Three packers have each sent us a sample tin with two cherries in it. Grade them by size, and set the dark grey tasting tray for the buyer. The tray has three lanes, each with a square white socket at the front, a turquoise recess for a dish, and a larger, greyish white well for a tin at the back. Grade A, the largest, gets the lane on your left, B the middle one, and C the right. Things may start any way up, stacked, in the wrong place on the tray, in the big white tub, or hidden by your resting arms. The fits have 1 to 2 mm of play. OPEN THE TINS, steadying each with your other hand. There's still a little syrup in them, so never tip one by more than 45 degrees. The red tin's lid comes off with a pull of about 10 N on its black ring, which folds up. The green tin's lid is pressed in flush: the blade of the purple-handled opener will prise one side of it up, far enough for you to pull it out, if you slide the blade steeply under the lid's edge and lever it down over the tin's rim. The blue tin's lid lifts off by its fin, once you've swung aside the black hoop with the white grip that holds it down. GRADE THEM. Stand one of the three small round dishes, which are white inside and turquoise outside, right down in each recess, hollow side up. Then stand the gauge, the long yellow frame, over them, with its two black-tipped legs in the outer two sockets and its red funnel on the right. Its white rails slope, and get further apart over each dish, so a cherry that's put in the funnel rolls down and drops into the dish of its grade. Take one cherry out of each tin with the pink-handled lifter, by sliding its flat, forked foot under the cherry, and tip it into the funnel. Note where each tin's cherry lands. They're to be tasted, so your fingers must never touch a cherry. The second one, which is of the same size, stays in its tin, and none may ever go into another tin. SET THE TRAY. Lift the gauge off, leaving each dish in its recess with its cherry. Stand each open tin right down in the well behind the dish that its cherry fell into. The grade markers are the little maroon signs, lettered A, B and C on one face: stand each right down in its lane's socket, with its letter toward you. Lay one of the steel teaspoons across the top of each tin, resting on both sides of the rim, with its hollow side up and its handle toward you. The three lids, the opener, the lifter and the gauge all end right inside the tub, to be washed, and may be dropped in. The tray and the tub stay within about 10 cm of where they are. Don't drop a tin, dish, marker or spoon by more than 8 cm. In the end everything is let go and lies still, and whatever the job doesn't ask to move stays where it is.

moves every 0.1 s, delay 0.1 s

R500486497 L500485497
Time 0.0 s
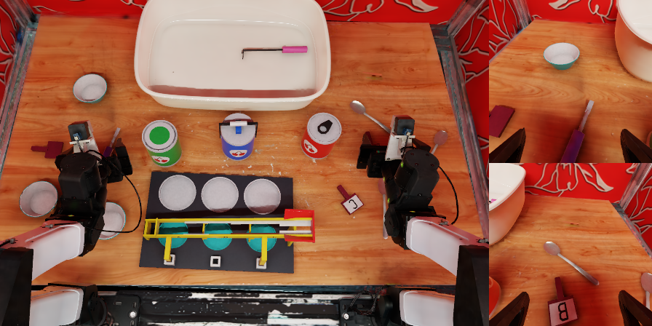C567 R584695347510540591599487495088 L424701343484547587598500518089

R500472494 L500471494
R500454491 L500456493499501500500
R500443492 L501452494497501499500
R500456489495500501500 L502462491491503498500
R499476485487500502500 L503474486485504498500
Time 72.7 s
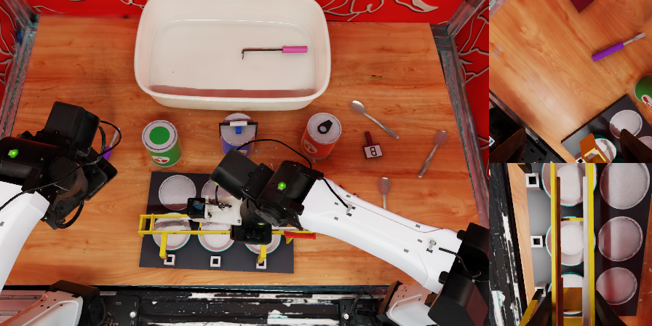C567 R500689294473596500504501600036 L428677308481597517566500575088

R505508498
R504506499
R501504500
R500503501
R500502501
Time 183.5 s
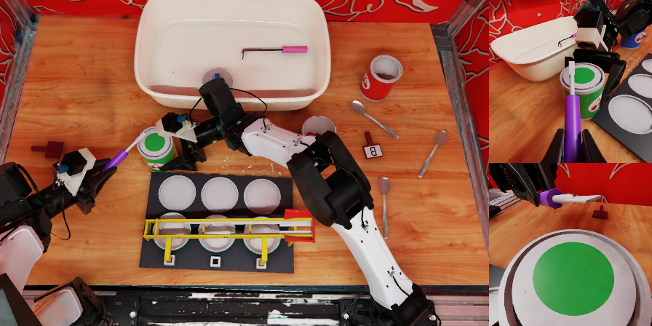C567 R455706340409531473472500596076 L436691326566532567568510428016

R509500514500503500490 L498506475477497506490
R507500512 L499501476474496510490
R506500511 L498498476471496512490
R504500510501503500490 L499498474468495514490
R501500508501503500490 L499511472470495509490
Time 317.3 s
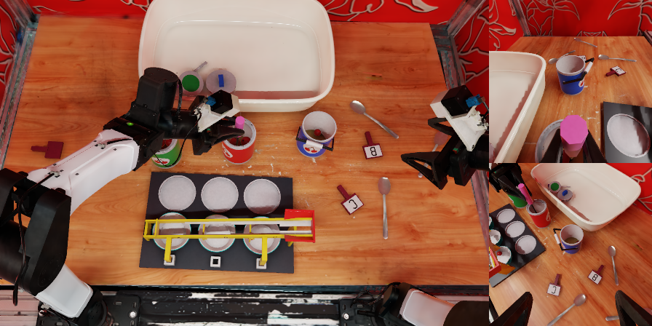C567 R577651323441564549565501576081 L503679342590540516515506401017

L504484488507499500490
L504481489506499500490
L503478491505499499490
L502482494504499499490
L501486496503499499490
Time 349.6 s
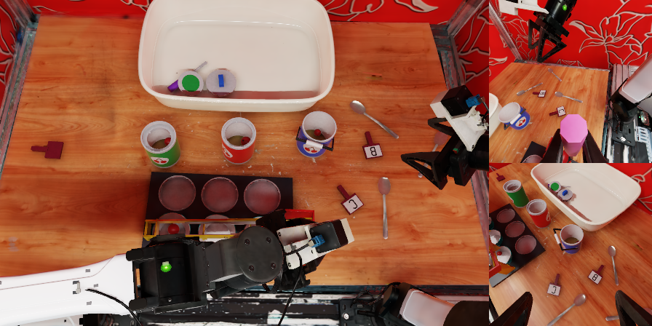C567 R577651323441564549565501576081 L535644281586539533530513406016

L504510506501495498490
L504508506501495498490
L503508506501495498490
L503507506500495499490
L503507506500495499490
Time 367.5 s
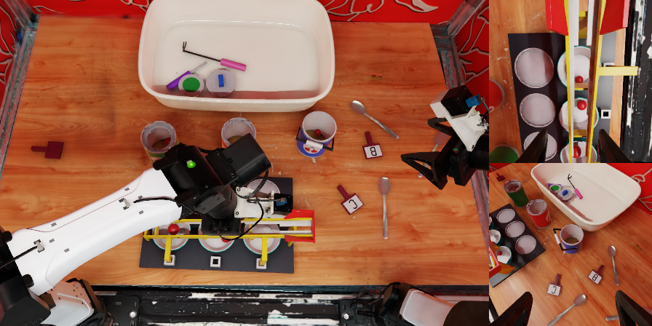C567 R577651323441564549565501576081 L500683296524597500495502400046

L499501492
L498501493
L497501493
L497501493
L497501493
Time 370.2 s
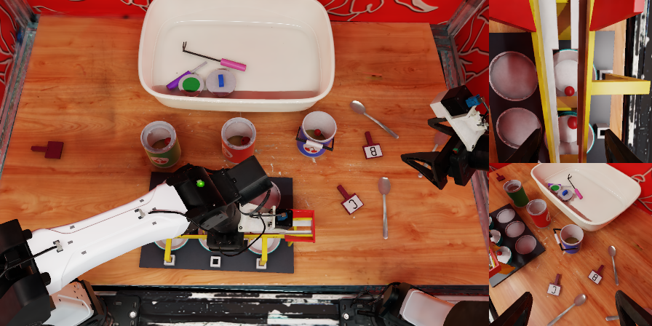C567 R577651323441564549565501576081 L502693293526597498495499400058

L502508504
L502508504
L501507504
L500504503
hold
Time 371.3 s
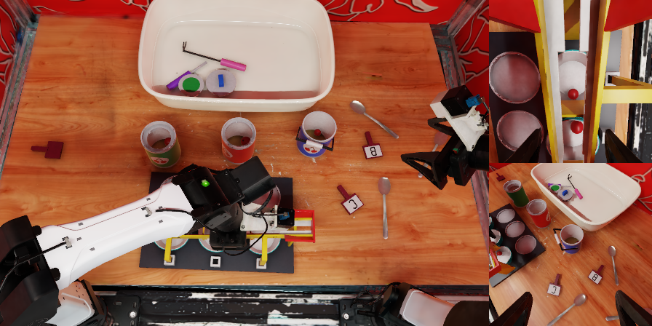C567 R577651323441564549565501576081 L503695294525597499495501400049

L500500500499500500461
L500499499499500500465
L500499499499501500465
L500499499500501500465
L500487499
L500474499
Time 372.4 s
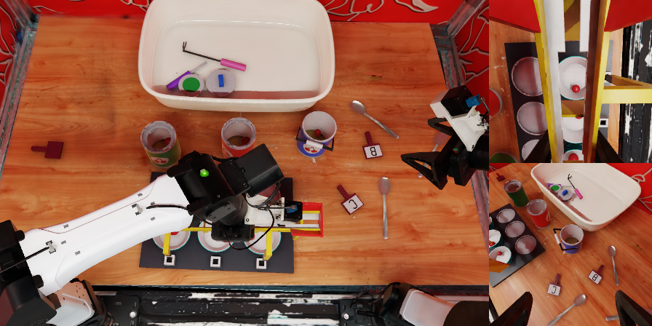C567 R577651323441564549565501576081 L504683295524597502494503400036

L490420526522499499490
L487425534523499500490
L486429540523499501490
L486442551523499502490
L486453561523499504490
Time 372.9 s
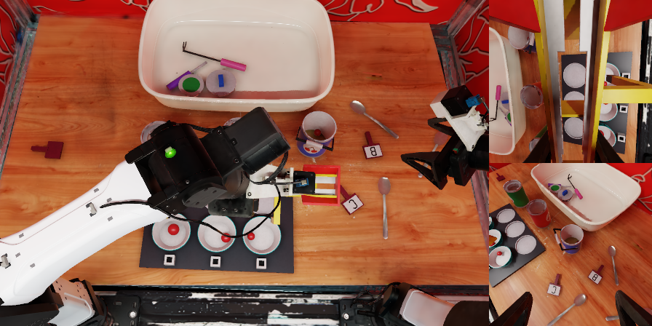C567 R577651323441564549565501576081 L505652305530592527496530405036

L487468560522500504490
L491475556521501503490
L494479552520501501490
L500478541517501498490
L503478544518501496490
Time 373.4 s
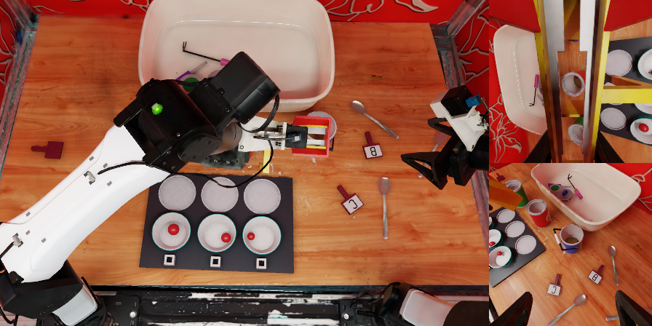C567 R577651323441564549565501576081 L500646325524587544494546411036

L504479548519501495490
L503481556521500495490
L503485546518500496490
L504490546518500497490
L506491548519500497490
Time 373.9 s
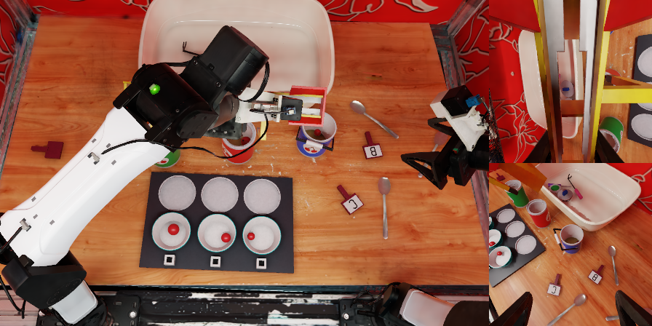C567 R577651323441564549565501576081 L500645339525580555494558419036

L504491555520500496490
L504488547518499496490
L504489547519499495490
L506489548520500495490
L505492553521500495490
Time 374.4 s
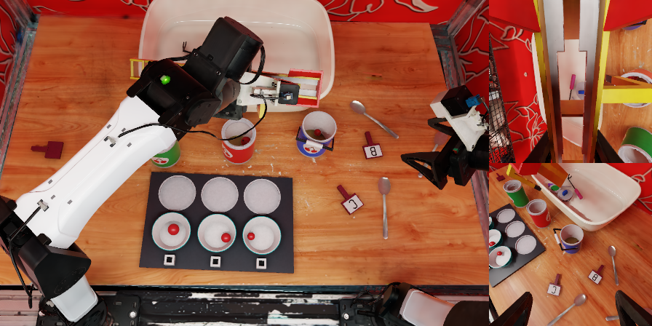C567 R577651323441564549565501576081 L501650352525574562493566425036

L504488546519499495490
L505489546520499495490
L506490546521500495490
L505493551522499494490
L503490543519499495490
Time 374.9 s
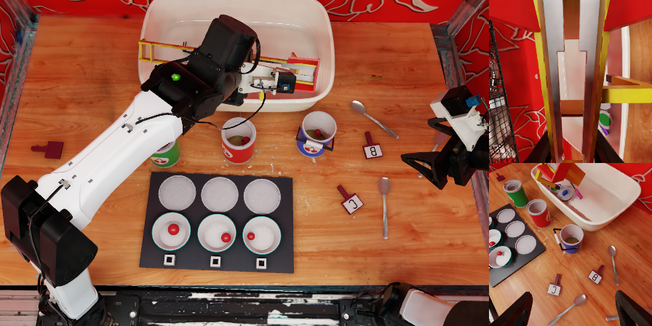C567 R577651323441564549565501576081 L502657367527565571492575435036

L504490543520499494490
L505488544521499494490
L505491548523499494490
L504489540520499494490
L503491539520499495490
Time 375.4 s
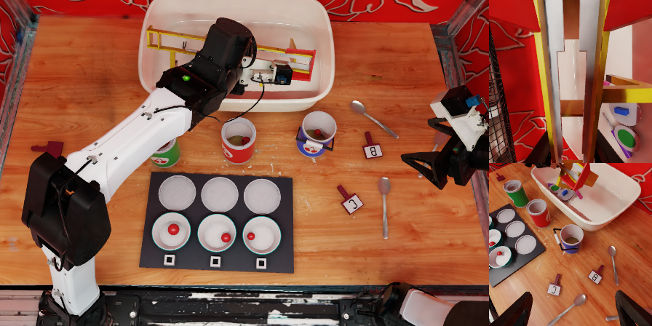C567 R577651323441564549565501576081 L503667380527556578492583444036

L504489540521499494490
L505491545523499493490
L503489537520499494490
L502491536519499495490
L503489538521499494490
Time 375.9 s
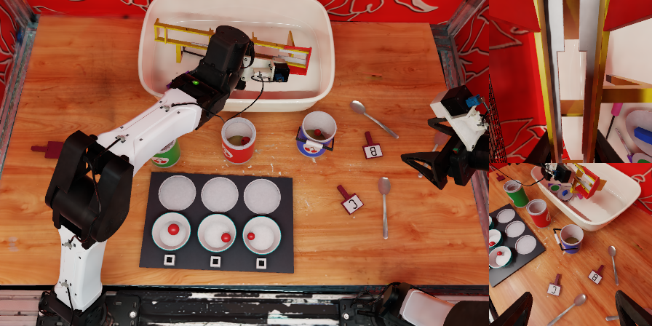C567 R577651323441564549565501576081 L504677392527547584492588453036

L505490543523499494490
L503484536520499494490
L505478538518499493490
L507467539518499492490
L509463542519499491490
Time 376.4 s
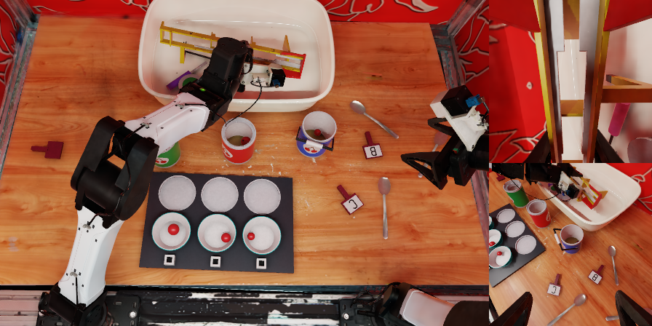C567 R577651323441564549565501576081 L505691401526542587490591459036

L506468536516499492490
L504473531513499494490
L503473527512500494490
L503471524511500495490
L502471521510500495490
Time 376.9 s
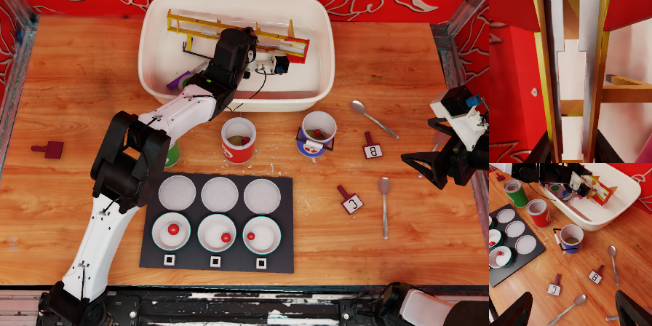C567 R577651323441564549565501576081 L508692412528535589494593465036

L502471519510499495490
L502473517509499496490
L501475516509499496490
L501476516508499496490
L500475515508499496490
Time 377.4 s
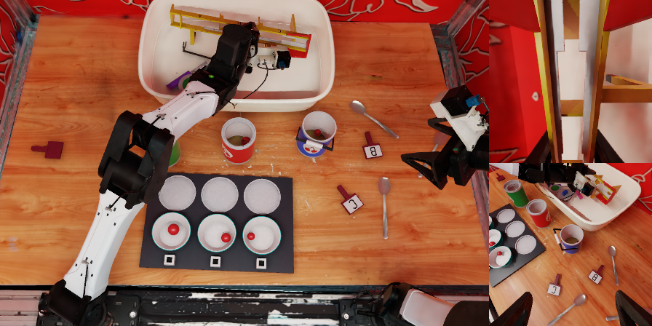C567 R577651323441564549565501576081 L509693416528534590494594467036

L499473513508499496490
L498471511509499496490
L498470510509499496490
L498469509509499496490
L498469509509499496490
L498469509509499496490
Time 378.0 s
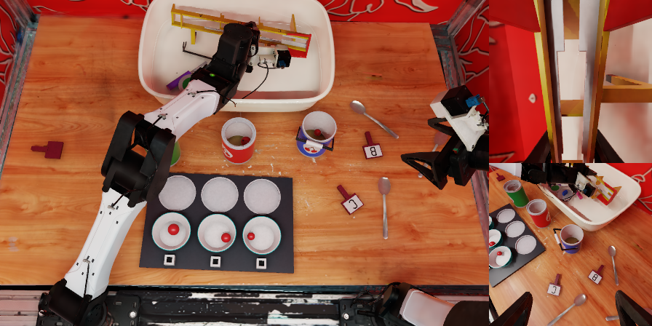C567 R577651323441564549565501576081 L509694417528534590494594466036

L499471509509499496490
L500475507508499496490
L501483504506500497490
L501491501503500498490
L500497500
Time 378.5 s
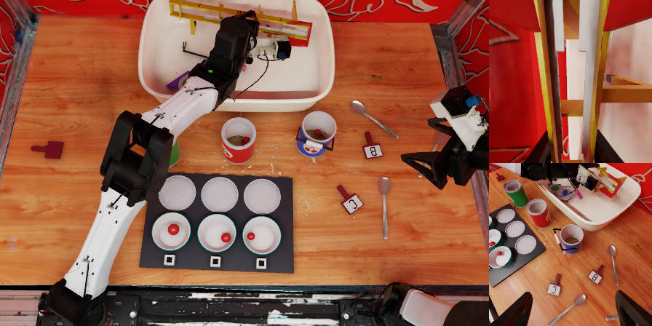C567 R577651323441564549565501576081 L509687419529527592497596473036

hold
hold
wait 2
R500500500500500500506 L500501499499500500529
R500500500500500500506 L500501499499500500529
L500501499499500500526
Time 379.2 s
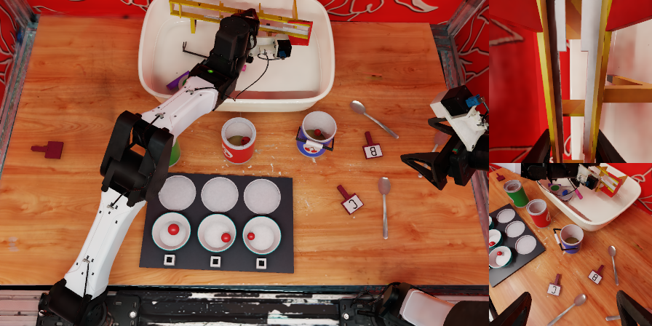C567 R577651323441564549565501576084 L509686420529525592498597474039

hold
L499502499
L499504499
L499504499
R493507504498506500500 L498502492
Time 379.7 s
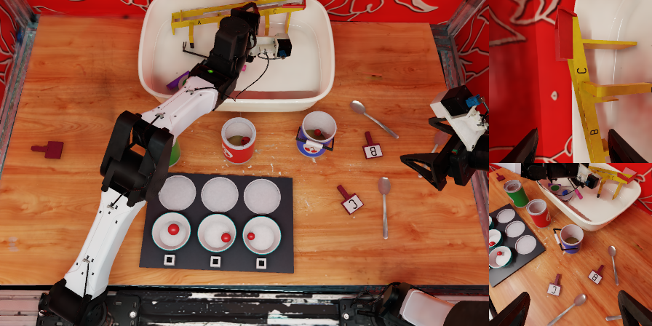C567 R577651323441564549565501576087 L509685420529524593499597475064

R485514508496513499500 L496501486
R479521512495520499500 L494497479
R480520517496526497500 L495486478
R484518523496531497500 L498479485503500498500
R485517528496534497500 L501478493504499498500
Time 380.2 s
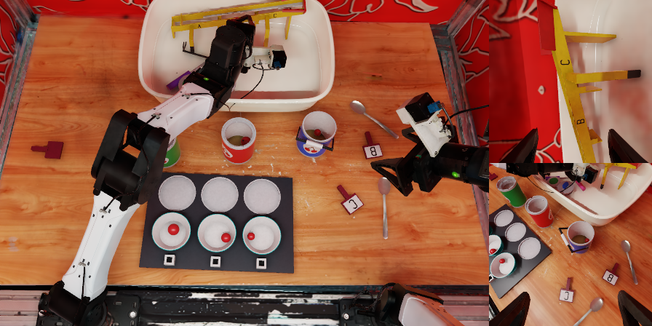C567 R565659322447569549573507568087 L506689414528530591496595470064

R486516530497536497500 L502484497504499498500
R485514530497537497500 L502493497
R486511530498538497500 L502496497
R486509530499539498500 L502496497
R487513531498539498500 L502496497
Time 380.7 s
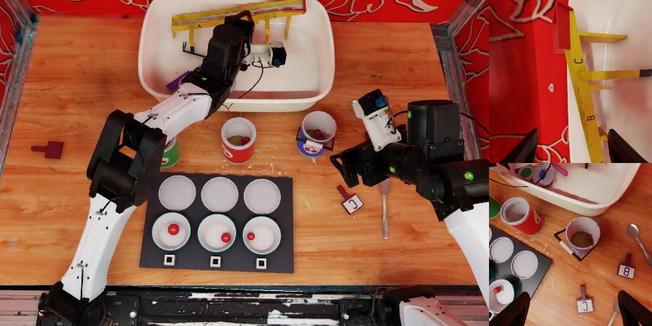C567 R552668327467578553590509544087 L506686414528527592498596473064

R487512530498539498500 L503495497
R488509532500538498500 L503495498
R488503534502538498500 L502496499
R493503534503536498500
R498505531502533498500
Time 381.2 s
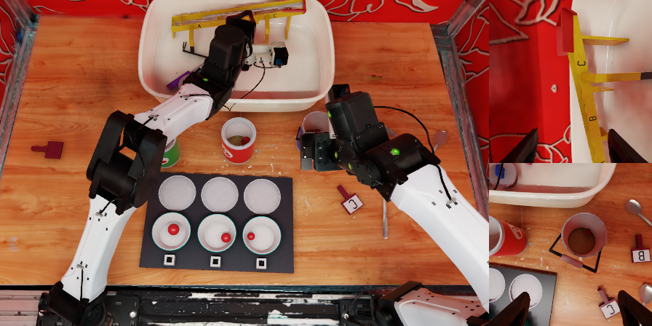C567 R542677334491586551599506508087 L507684413528526592498596474064

R503505524502527498500 L499502500
R506505519502522498500 L499502500
R507503516503518498500 L499502500
R506503515503515498500
R505502514503512497500
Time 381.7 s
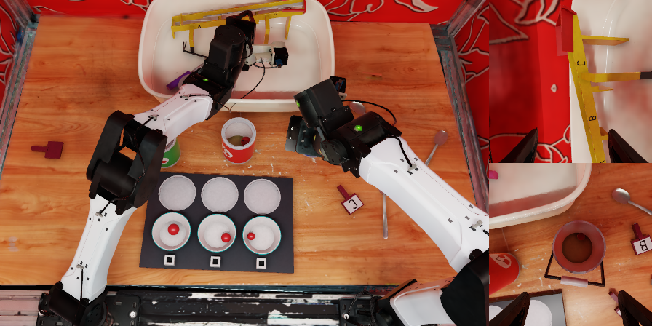C567 R541682340505588548599504483087 L506684413528526592498596474064

R505502514503511497500
R504501514503510497500
R504501513503510497500
R504500512503508497500
R504498510504506497500
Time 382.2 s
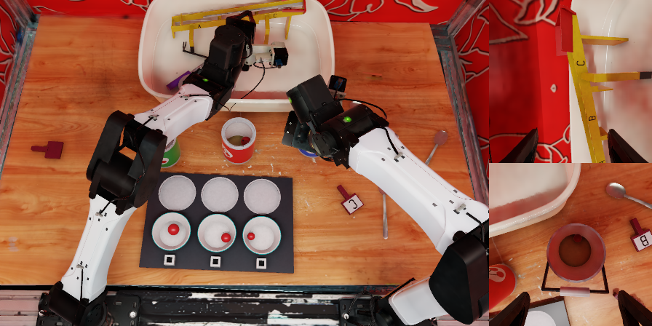C567 R542685342510589545596503473087 L506685413528526592498596473064

R505496509504505497500
R504495509504504497500
R504495509504503497500
R504495509504503497500
R504496509504503497500
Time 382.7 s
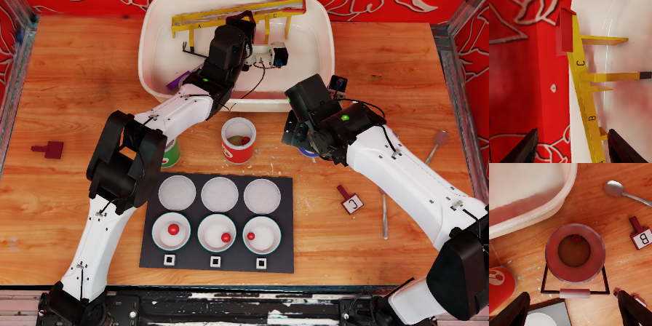C567 R542686342511589544595503470087 L506685413528526592498596473064

R503496508504503497500
R502497506503502498500
R501498504
R499499502
R499499502
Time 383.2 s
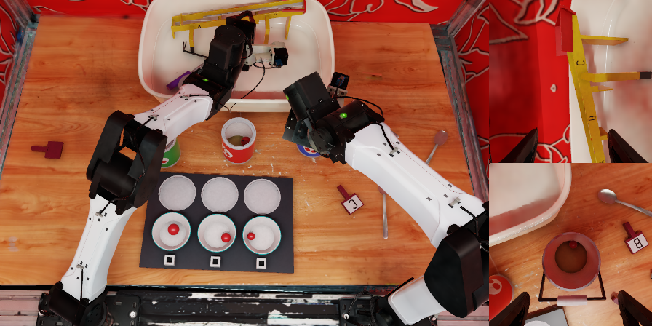C567 R543685344516587546595500468087 L506685413528526592498596473064

R498499501
R498500501
hold
hold
hold
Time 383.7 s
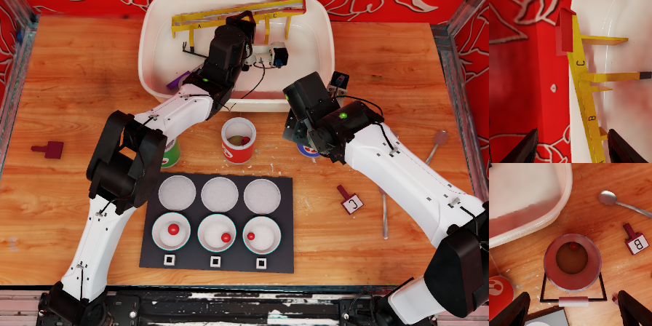C567 R543685345516587547595501467087 L506685413528526592498596473064

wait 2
R501507505
R503513511
R503513510
R503509506
R503504502
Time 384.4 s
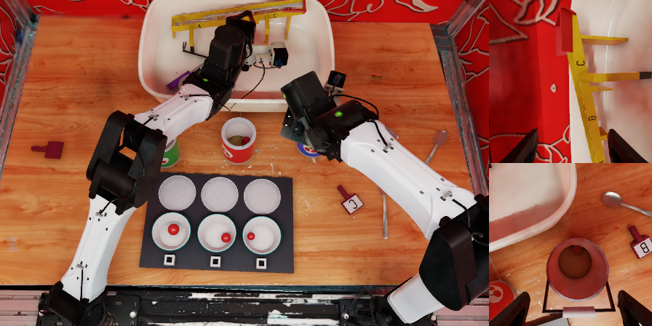C567 R542687347515586548595501467087 L506685413528526592498596473064

R503503499
R505511503
R506517506
R506518505
R504521504
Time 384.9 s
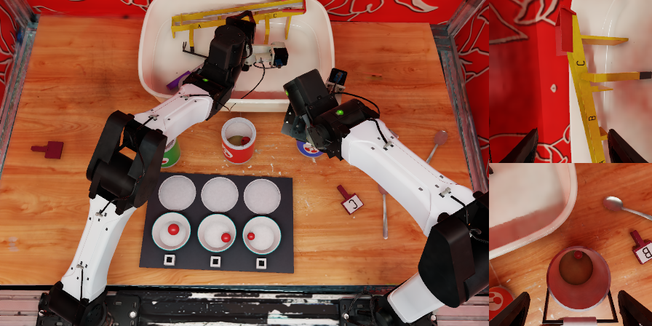C567 R543688349515586549594502467087 L506685413528526592498596473064

R503519503
R503518504
R503517503
R502514501
R502513500
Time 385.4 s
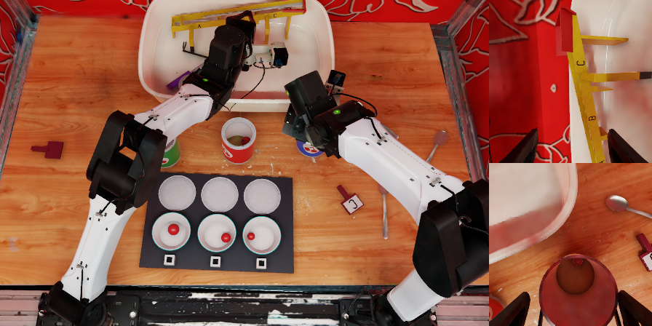C567 R544693352516586549594501467087 L506685413528526592498596473064

R503514500
R503515501
R503516501
R503513499
R502510498
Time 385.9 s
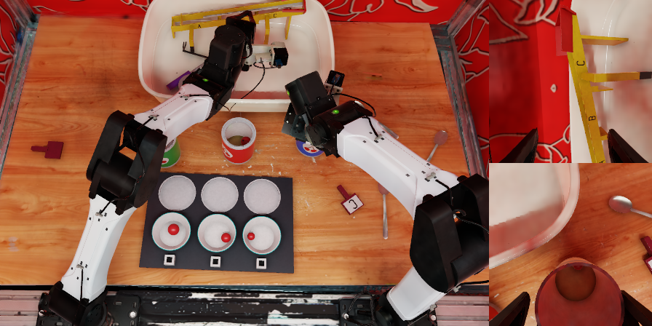C567 R544695353515586549594502467087 L506685413528526592498596473064

R502508497
R502508496
R502508496
R502508496
R502507497
R502504498
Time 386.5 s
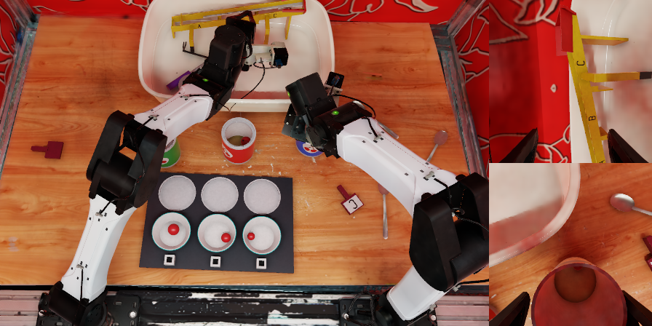C567 R545697353515586548595502468087 L506685413528526592498596473064

R501502499
hold
hold
hold
R500501499500501500460
R500501499500501500460
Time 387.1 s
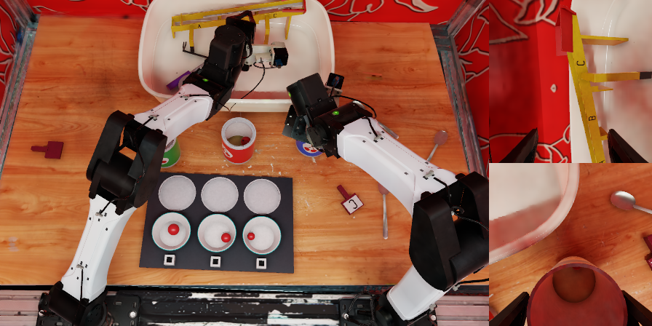C567 R545698353515587547595501468087 L506685413528526592498596473064

R500500499500501500460
R500500499500501500460
R501500499500500500460
R501487499500499500490
R501474498500497500490
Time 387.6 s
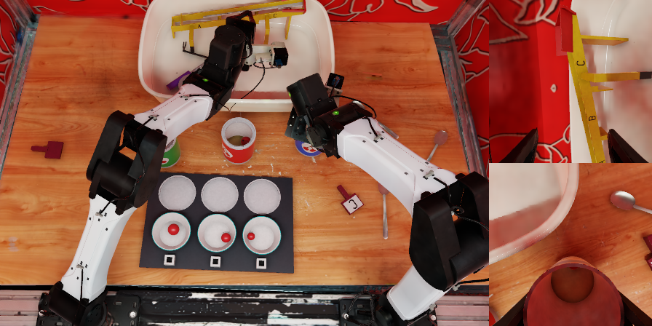C567 R545698353515587547595501468076 L506685413528526592498596473064

R498462494500488499490
R496450491501480500490
R493441487504474501490
R489436484506472502490
R484441479506470502490
